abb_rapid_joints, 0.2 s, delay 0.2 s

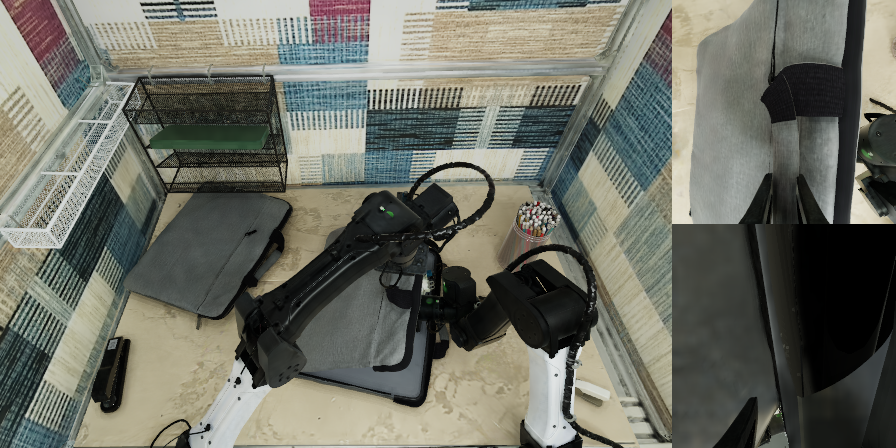R joints 19 117 36 58 -54 74, 331 -49 40, 26 93 -25, -15 -21 -97, 39. L joints -55 131 149 -88 -16 -40, 325 -68 221, 41 -10 -91, -20 -98 2, 18. Camera -124 40 876, 64 1 -77, -1 -100 -3
T_ROB_R: MoveAbsJ [18.8,117.4,35.8,57.8,-53.5,74.4], vmax, fine, tool0;
T_ROB_R: g_MoveTo 39.4;
T_ROB_L: MoveAbsJ [-54.5,131.1,148.7,-87.7,-16.0,-40.3], vmax, fine, tool0;
T_ROB_L: g_MoveTo 17.6;

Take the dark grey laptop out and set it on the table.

T_ROB_R: MoveAbsJ [19.1,116.9,35.9,61.2,-53.9,73.7], vmax, fine, tool0;
T_ROB_R: g_MoveTo 37.9;
T_ROB_L: MoveAbsJ [-54.2,131.8,149.2,-88.1,-17.0,-39.9], vmax, fine, tool0;
T_ROB_L: g_MoveTo 0.0;
